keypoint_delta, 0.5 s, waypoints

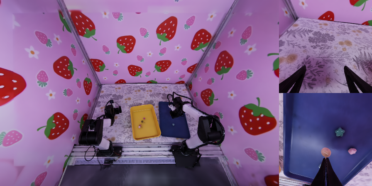R 323 837 387, -6 99 8, 96 3 29, 2. L -249 825 485, -2 51 86, 100 -7 6, 93. Camera 889, 0 78 63, 100 0 0

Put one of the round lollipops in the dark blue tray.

R504529503508499520500497516 L500500500500500500500500500
